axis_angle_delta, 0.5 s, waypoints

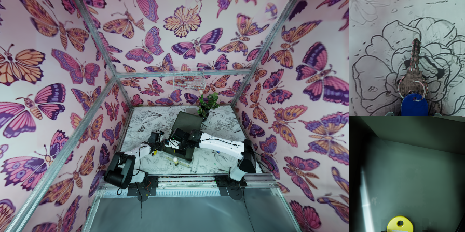R 165 67 162, 8 38 -92, 98 -18 1, 29. L 275 207 16, 45 -21 -86, -43 -90 0, 29. Camera -113 69 877, 63 1 -77, -1 -100 -3

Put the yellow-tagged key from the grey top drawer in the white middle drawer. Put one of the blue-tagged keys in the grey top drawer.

right position: -0.2 -1.4 1.3; rotation: -0.90 0.38 -0.21 4.5; gripper: 1.2
left position: -1.0 0.2 -0.1; rotation: 0.23 0.97 -0.07 2.6; gripper: 1.1
